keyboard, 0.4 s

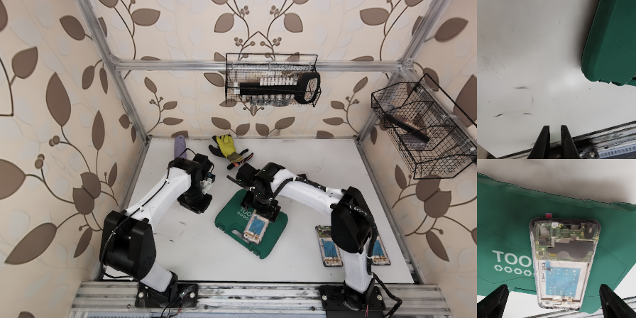R 71 798 390, -5 100 0, 89 4 -46, 90. L -150 763 389, -1 100 0, 90 0 -43, 10. Camera 899, 0 77 63, 100 1 0

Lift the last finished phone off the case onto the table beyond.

R> f2 L> x1
